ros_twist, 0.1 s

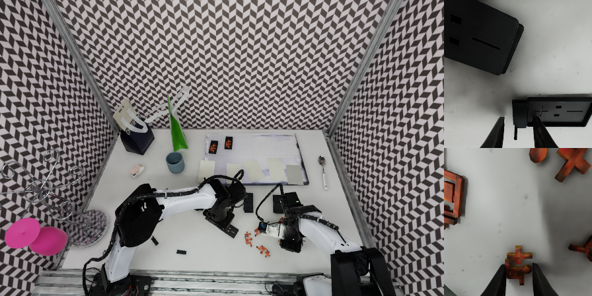R 172 -271 13, 0 -1 -100, 97 -24 0, 25. L 227 -13 21, -1 1 -100, -51 -86 -1, 32. Camera -102 -61 881, 64 5 -77, 6 -100 -2

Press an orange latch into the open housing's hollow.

right_twist: {linear: {x: -0.005, y: 0.000, z: 0.040}, angular: {x: 0.00, y: 0.00, z: 0.00}}
right_gripper: {position: 0.022}
left_twist: {linear: {x: -0.005, y: 0.004, z: 0.095}, angular: {x: 0.03, y: 0.03, z: 0.01}}
left_gripper: {position: 0.032}
